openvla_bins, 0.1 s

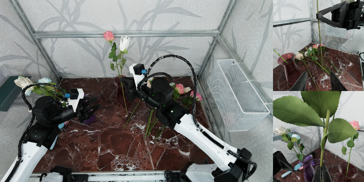R -56 -47 612, -78 -50 38, 63 -54 57, 3. L -175 51 640, 86 -33 38, 50 67 -55, 41. Camera 882, 0 -63 -78

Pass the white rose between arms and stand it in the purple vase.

128 128 128 128 128 128 0 132 125 128 126 128 128 82
